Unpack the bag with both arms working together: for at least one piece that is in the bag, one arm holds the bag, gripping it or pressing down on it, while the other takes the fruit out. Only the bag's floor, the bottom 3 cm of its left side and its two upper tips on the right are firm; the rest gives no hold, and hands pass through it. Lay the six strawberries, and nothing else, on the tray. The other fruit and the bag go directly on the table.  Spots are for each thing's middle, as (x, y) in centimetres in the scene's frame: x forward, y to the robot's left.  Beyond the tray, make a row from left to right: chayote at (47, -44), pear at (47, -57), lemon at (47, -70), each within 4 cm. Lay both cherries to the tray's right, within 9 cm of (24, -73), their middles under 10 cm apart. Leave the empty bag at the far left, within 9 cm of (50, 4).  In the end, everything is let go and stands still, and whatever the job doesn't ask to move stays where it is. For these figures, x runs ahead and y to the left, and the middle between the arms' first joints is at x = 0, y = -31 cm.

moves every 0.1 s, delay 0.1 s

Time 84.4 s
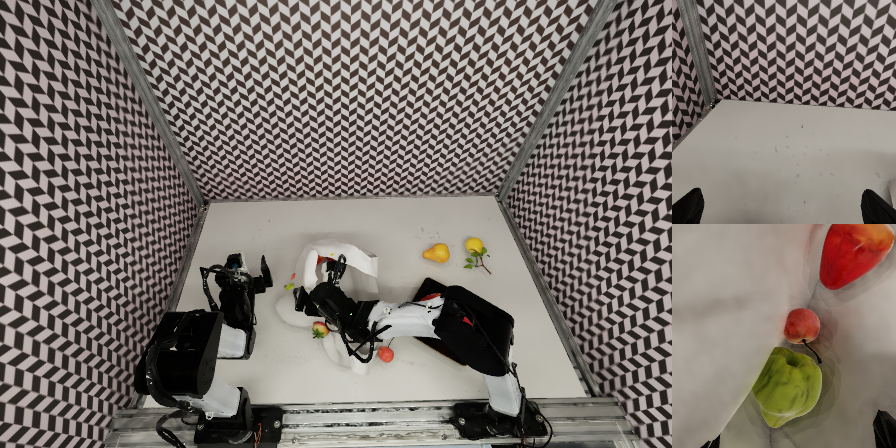C550 R476701352447555564580558517087 L432685371487510599599500514092

hold
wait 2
R491508507497497495500
R481515515495496489500
R474525515493496483500
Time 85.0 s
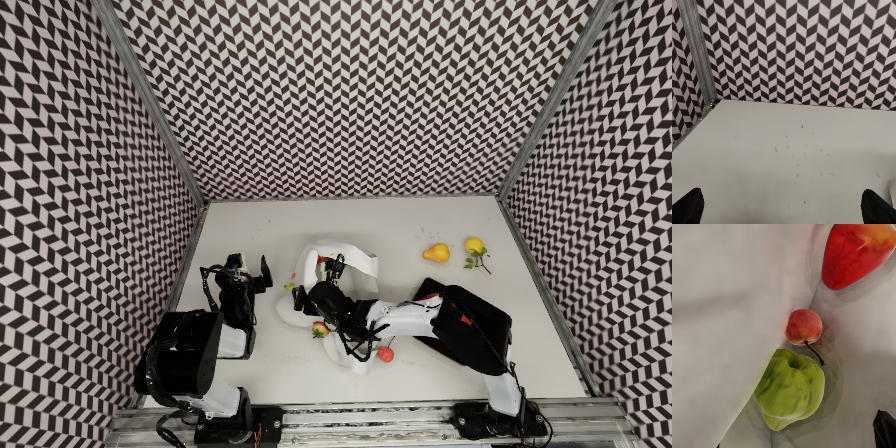C550 R473701354447555564580557517087 L432685371487510599599500514092

R477536509492496477500
R493536501493497479500
R506530497494498483500
R511526496496498488500
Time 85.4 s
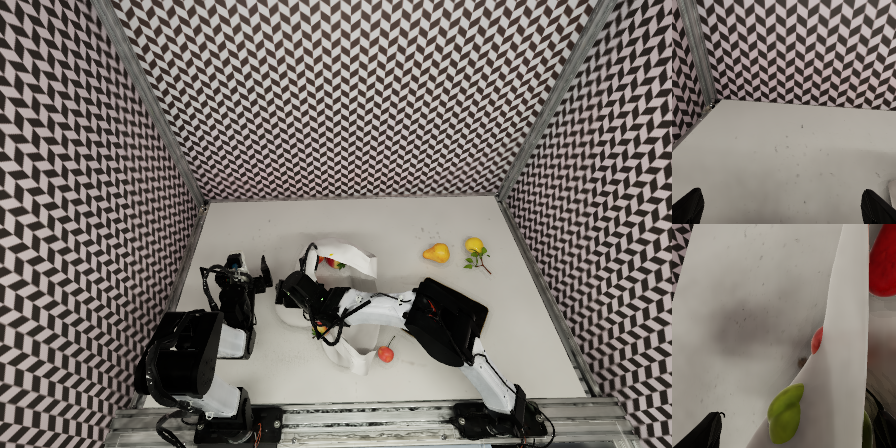C550 R462705359452563561585550517087 L432685371487510599599500514092

R504519500498499493500
R500515502500499495500
R500513502500499496500
R502508501500499496500
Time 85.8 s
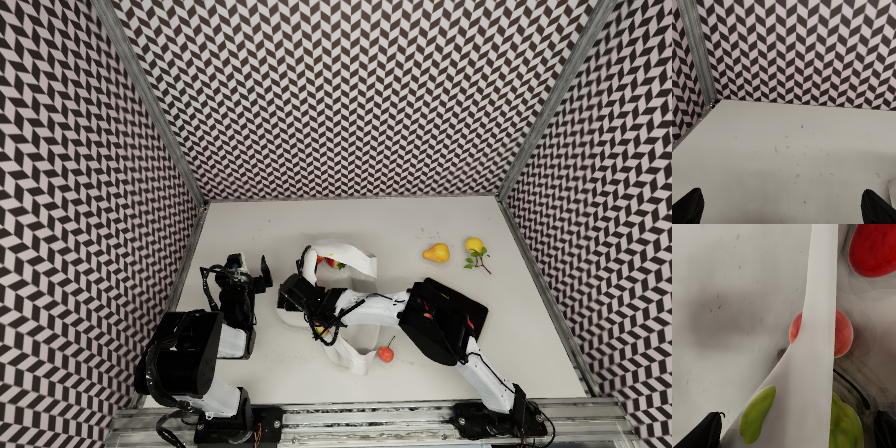C550 R463712358456568558589544515087 L432685371487510599599500514092

R502504501500499497500
R503503501500499497500
R504503501500499497500
R504504500500499497500
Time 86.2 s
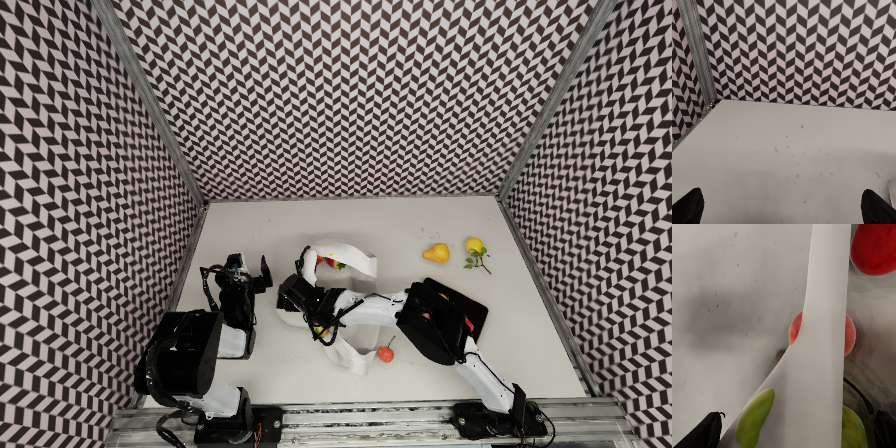C550 R463712358456568558589543515087 L432685371487510599599500514092

R504505500500499497500
R504504500500499497460
R503504500500499498460
R503503501500500498460
R502502500500500499460
